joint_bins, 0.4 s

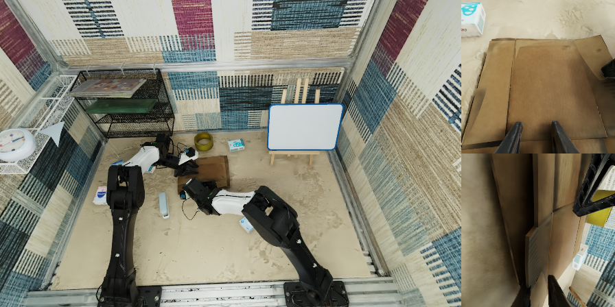R joints 52 128 85 -10 37 -54, 404 52 27, 76 1 -65, 64 6 76, 19. L joints -6 145 117 -50 54 78, 498 121 25, 3 -82 -58, -100 -4 0, 28. Camera -108 -48 901, 62 1 -79, -2 -100 -3

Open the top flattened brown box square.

131 135 141 121 129 131 54 128 128 128 128 128 128 77
